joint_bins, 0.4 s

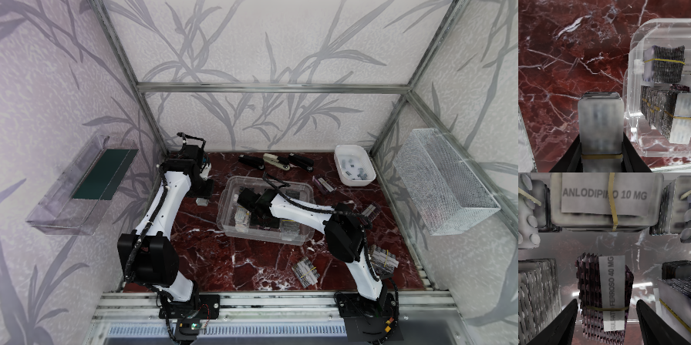R joints 54 127 103 -60 15 61, 296 40 51, 27 -6 -96, -14 -99 2, 65. L joints -4 90 86 -68 1 3, 343 274 187, 30 -4 -95, -14 -99 0, 36. Camera -120 76 883, 63 -1 -77, -1 -100 1

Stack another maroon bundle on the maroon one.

106 112 137 118 121 76 179 128 128 128 128 128 128 63
